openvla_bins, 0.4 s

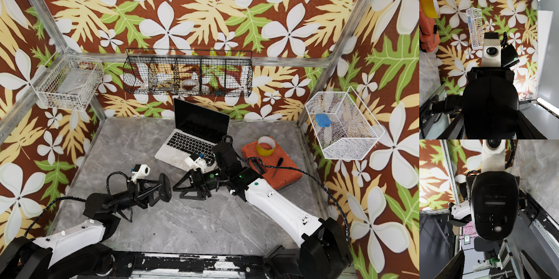R -93 165 648, -94 34 1, 21 55 81, 62. L -158 158 675, 95 -32 -2, -21 -56 -80, 56. Camera 888, 0 -61 -79

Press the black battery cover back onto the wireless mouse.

133 127 128 130 130 132 167 128 128 128 128 128 128 124
